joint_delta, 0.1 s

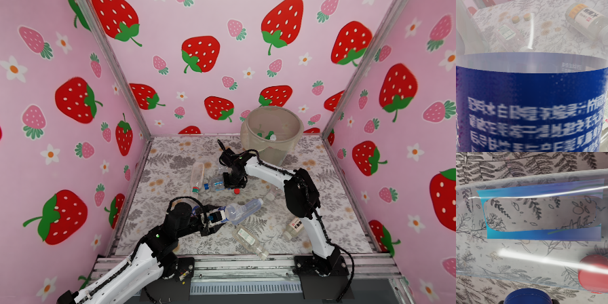R joints 45 129 108 -55 -10 39, 333 59 67, 5 28 -96, 12 -95 -27, 29. L joints -41 32 18 -11 20 32, 152 93 168, 41 -82 -39, -89 -28 -35, 56. Camera -118 62 883, 64 0 -77, -1 -100 -1

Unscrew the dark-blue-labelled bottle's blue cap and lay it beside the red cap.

R507524472533519513483 L500500500500500500497
